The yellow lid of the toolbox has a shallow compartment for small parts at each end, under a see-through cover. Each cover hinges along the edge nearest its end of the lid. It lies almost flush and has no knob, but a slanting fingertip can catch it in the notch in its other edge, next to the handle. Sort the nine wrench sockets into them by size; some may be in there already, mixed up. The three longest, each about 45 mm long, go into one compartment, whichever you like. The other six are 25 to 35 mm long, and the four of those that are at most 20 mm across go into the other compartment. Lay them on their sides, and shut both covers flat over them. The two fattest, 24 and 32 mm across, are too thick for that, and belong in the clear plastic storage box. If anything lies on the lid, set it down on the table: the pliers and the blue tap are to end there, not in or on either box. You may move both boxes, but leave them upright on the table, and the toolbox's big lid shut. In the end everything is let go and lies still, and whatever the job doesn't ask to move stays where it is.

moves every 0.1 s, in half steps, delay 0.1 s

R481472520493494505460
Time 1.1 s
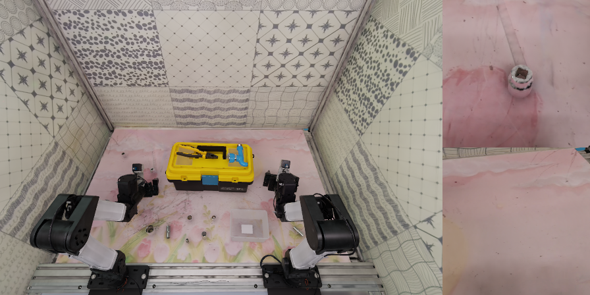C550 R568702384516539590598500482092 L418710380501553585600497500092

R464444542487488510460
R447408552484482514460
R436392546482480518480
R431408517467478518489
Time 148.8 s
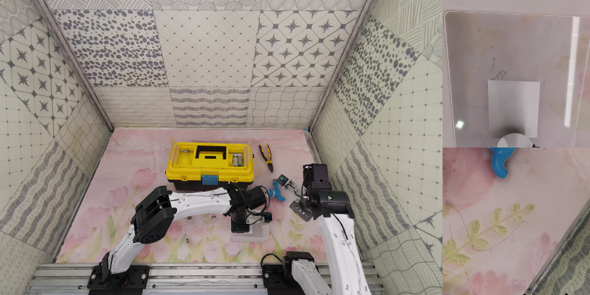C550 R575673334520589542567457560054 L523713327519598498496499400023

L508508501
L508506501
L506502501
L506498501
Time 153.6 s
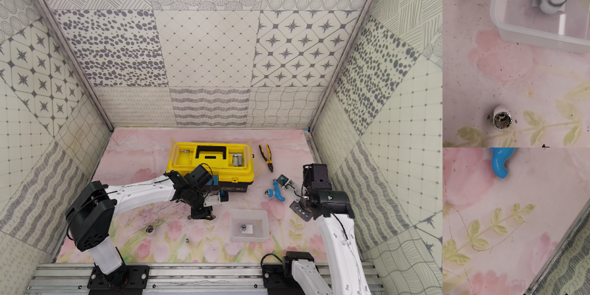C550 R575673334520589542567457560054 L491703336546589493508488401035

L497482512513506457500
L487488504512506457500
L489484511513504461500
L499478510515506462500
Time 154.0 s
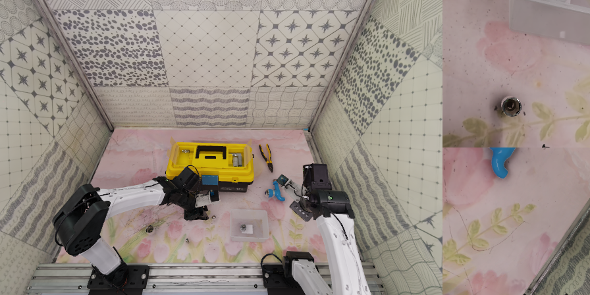C550 R575673334520589542567457560054 L487706337557582495507489401035

L503476504517510462500
L504476502517510464500
L502478500516510466500
L502476498518510466500
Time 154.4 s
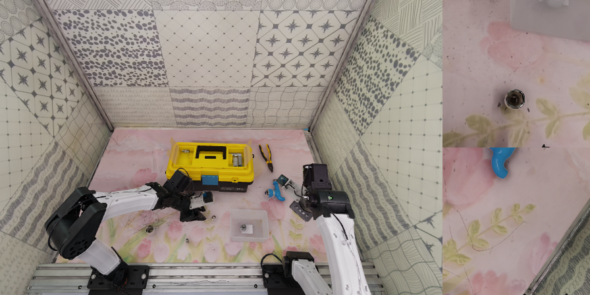C550 R575673334520589542567457560054 L485707337565576497505492400035

L502476498520510466500
L506472501518508470500
L510468503515508476500
L511466505512506481500
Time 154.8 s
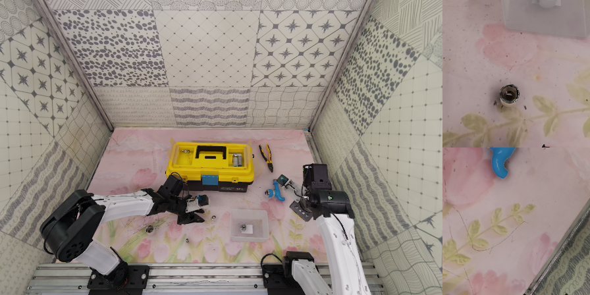C550 R575673334520589542567457560054 L484708336571570498502496400035

L508470503510504483500
L506474503508504487500
L504474501506504487500
L502480500505502491500
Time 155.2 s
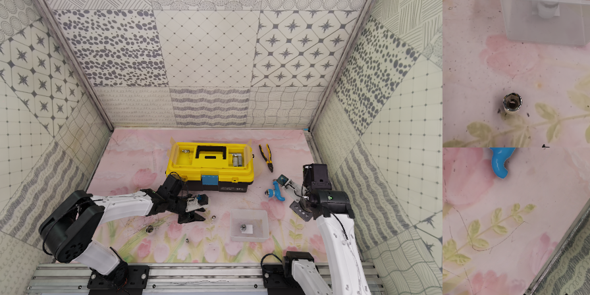C550 R575673334520589542567457560054 L485706337574567499500498400035

L500490498503502494500
hold
hold
hold
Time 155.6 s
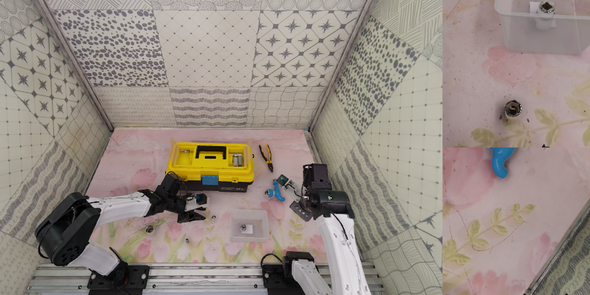C550 R575673334520589542567457560054 L485704337577564499499501400035

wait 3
L510516501
L522528503
L534540502
L536544503
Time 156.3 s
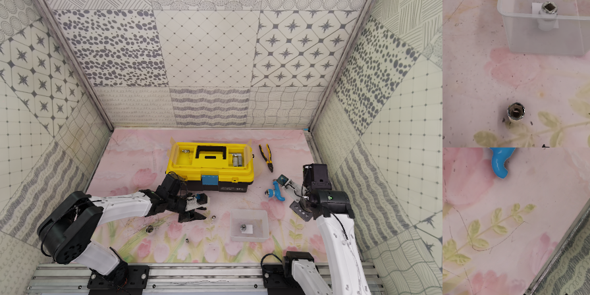C550 R575673334520589542567457560054 L487706337577564499498501400035

L530532504
L525524507
L523522507502494500500
L524524505
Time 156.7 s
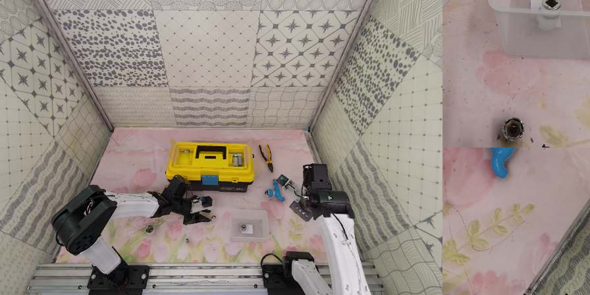C550 R575673334520589542567457560054 L491710337577563498497500400035

L520524505
L518522504499494504500
L518522504499496504500
L518520504
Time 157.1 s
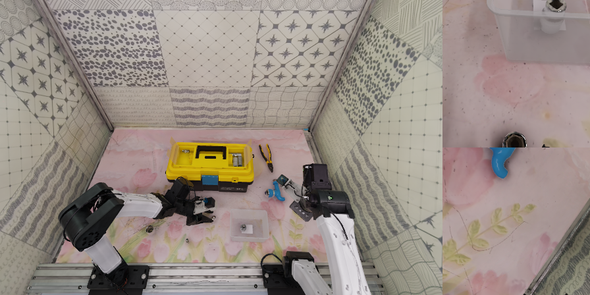C550 R575673334520589542567457560054 L493712337578563499498501400035

L516518504
L515514506
L515508508
L513508508
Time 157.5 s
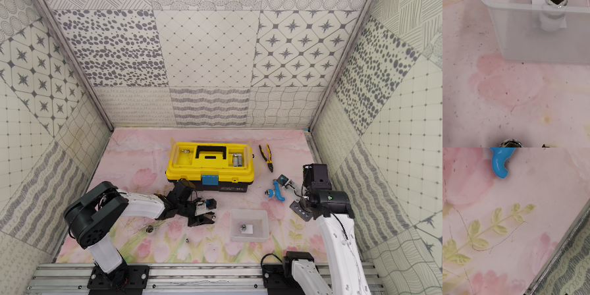C550 R575673334520589542567457560054 L494714336577563498498500400035

L511506507
L511506507
L509506507
L509506507
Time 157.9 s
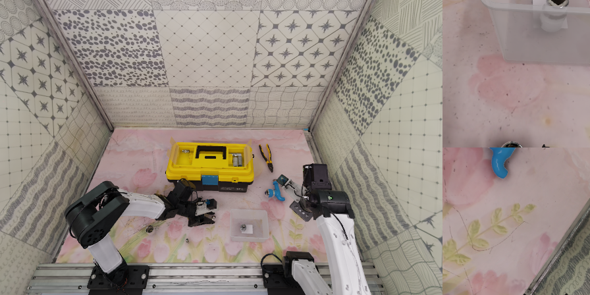C550 R575673334520589542567457560054 L494715337577563498498500400035

L509504507
L507498507
L503498504
hold
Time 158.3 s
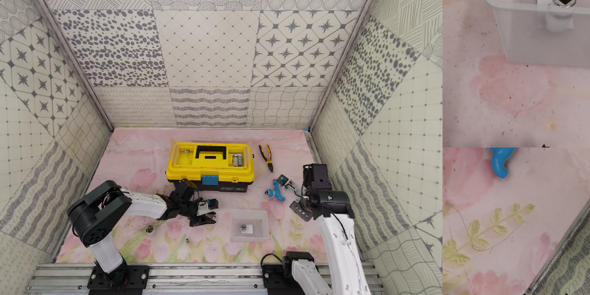C550 R575673334520589542567457560054 L495715337577564500499500400035

hold
hold
hold
L500500500500500500464
L500500500500500500464
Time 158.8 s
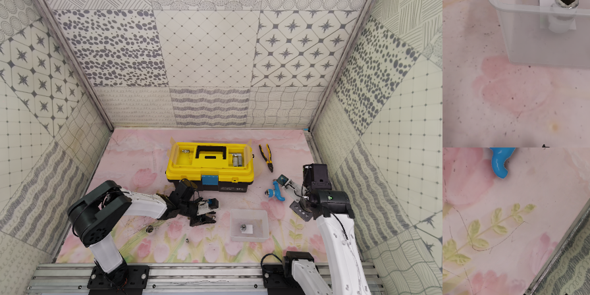C550 R575673334520589542567457560054 L496715338577564500500501400025

L500500500500500500484
L500500500500500500485
L500500500500500500485
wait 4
L494470501
L490440503502498502490
L467410508510494515490
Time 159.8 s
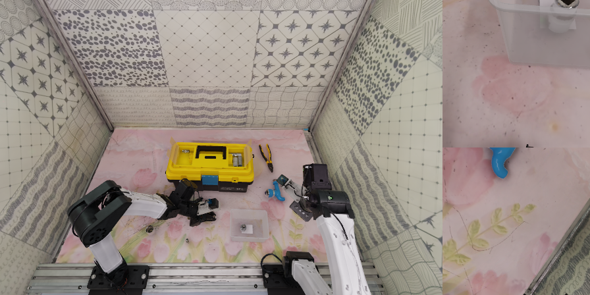C550 R575673334520589542567457560054 L495715337576565500500500400015

L446386515519490527490
L424390525525486538490
L406408526524484547490
L390428528523482553490
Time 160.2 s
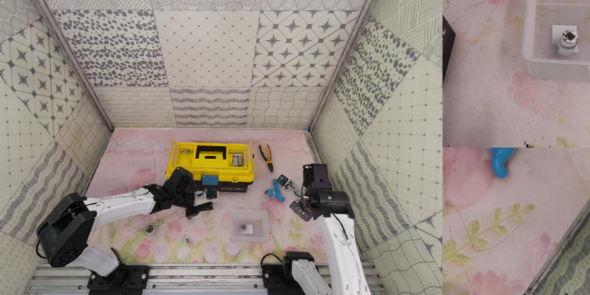C550 R575673334520589542567457560054 L492694342572569512504513401015

L379434531523480555490
L376428539525480556490
L380420541525480556490
L396420557523482557490
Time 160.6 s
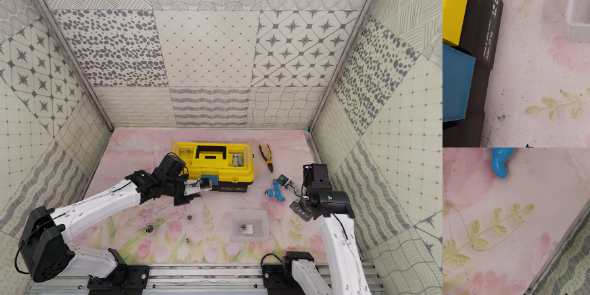C550 R575673334520589542567457560054 L479680349554579529510528405015

L406426571519482559490
L424450577511484558490
L434478574505486557490
L441492565501488555490
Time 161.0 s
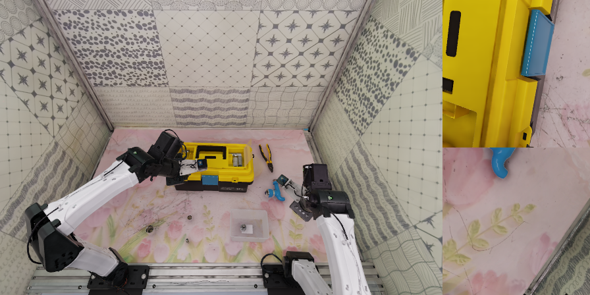C550 R575673334520589542567457560054 L471665363533584544511543410015

L447494566500490550490
L454494573500490546490
L456498573500492544490
L460504547497494536490
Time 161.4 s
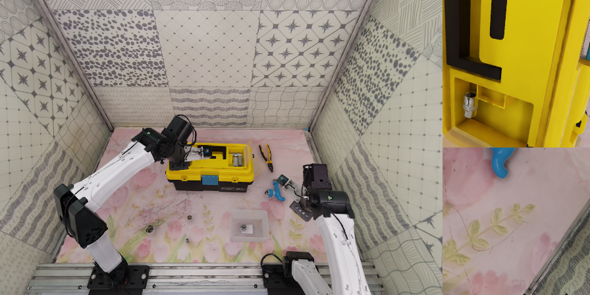C550 R575673334520589542567457560054 L469663376513587547506546412015

L461510537496494532490
L462510529496496530490
L467508534498496528490
L468512530497496526490
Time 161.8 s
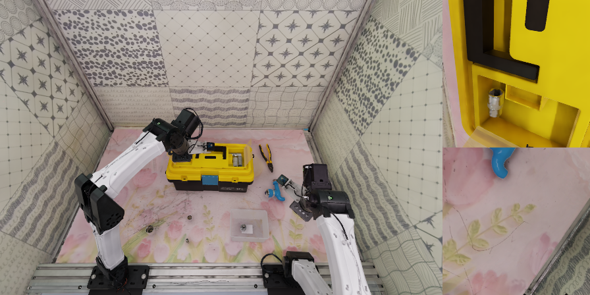C550 R575673334520589542567457560054 L468664384502588547502547412015

L469510524495496522490
L470506514496496518490
L470506510496496516490
L473508509496498516490
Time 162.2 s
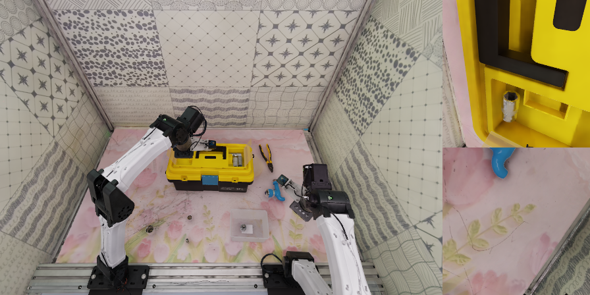C550 R575673334520589542567457560054 L467665388495588547500547412015

L474510513496498516490
L474512515496498516490
L474512515496496516490
L473508509496496514490
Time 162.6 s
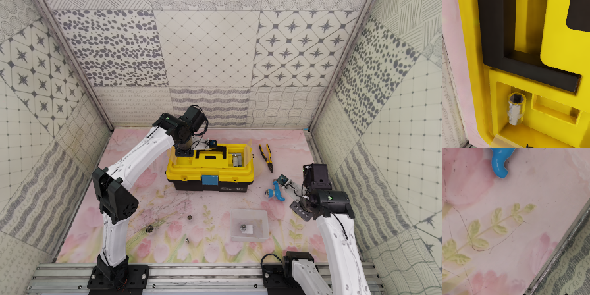C550 R575673334520589542567457560054 L467666391492588547498547412015

L473504503497498512490
L474502497497498510490
L474502497497498510490
L476502497497498508490
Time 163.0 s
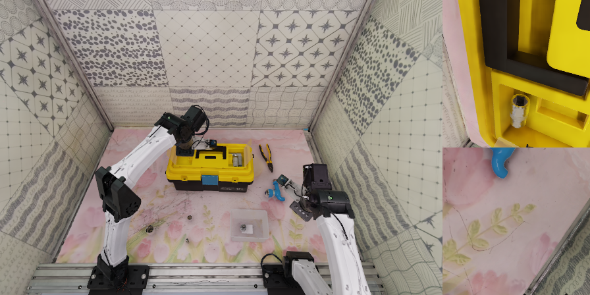C550 R575673334520589542567457560054 L467667392491588547498547412015

L476502497497498508490
L478502497497498508490
L484500498
L492500497
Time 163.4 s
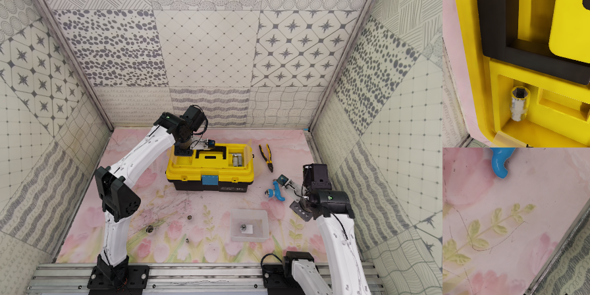C550 R575673334520589542567457560054 L464667392488588546497546411015

hold
hold
hold
hold
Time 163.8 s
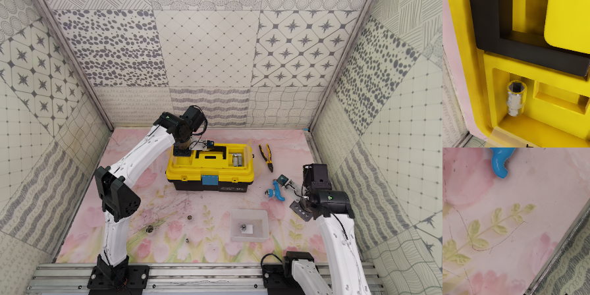C550 R575673334520589542567457560054 L463667391486588546496545411015

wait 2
L502514502498500500490
L502528500496500501490
L502530500
L502538500494500501490
L502534502
L502534502496500501490
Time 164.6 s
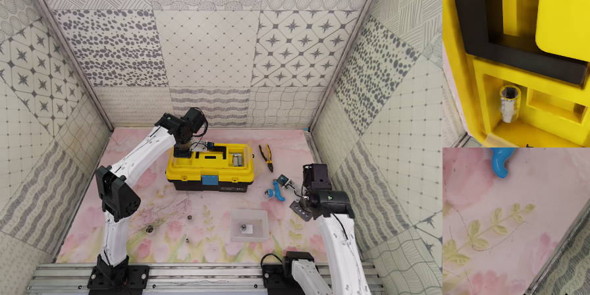C550 R575673334520589542567457560054 L463669391485589544496544410015

L502532502
L504530502496500499490
L504532502
L502528502
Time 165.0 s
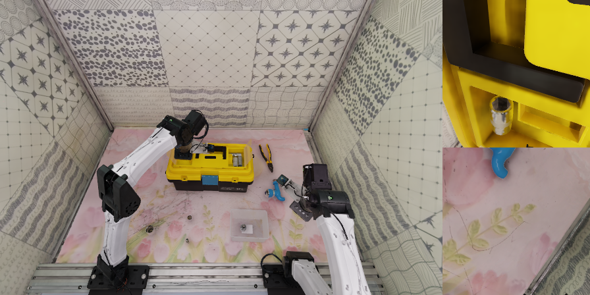C550 R575673334520589542567457560054 L463672391485589543496543410015

L502528500496500499490
L502524500
L502518500
L502518500
